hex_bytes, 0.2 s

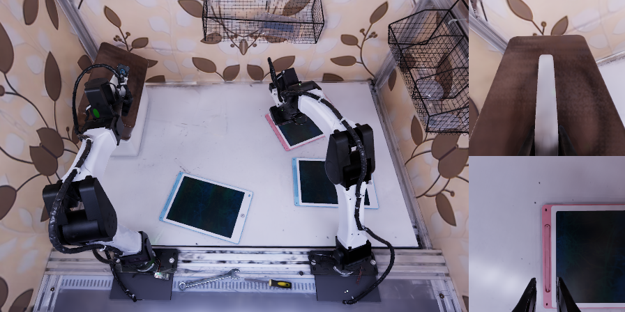R 147 828 616, -14 93 33, 93 1 37, 17. L -393 654 609, -25 40 88, 83 55 -1, 18. Camera 917, -2 87 49, 100 2 0

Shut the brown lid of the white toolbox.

800800800800800800D0B74973B8636F6805611FFF
